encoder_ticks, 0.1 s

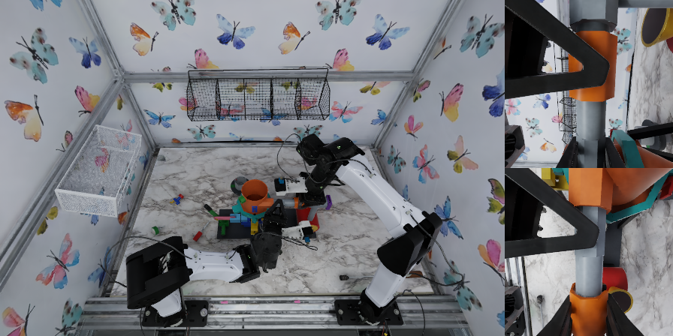R joints 32 102 110 -90 -12 -58, 274 -94 233, 0 26 -96, 100 1 0, 33. L joints -70 93 42 50 -55 89, 266 -24 228, 96 -26 -1, -1 0 -100, 24. Camera -114 60 881, 63 0 -77, -1 -100 0
2411,3214,3300,1030,1909,1384,33,1246,3102,2522,2613,1418,3056,24

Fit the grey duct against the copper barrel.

2402,3212,3294,1027,1906,1377,28,1246,3102,2522,2613,1418,3057,19
